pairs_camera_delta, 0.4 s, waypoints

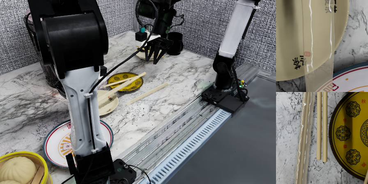R 52 -125 878, -29 92 26, -72 -39 58, 34. L -169 45 715, 18 70 69, 72 39 -58, 14. Camera 516, 0 -82 -57

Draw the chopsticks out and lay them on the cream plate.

R: position x=-30 y=+24 z=-5 rotation rx=+2.0 ry=+1.6 rz=+2.2 grip=+1 | L: position x=+0 y=+0 z=+1 rotation rx=+0.2 ry=+0.0 rz=+0.3 grip=-7
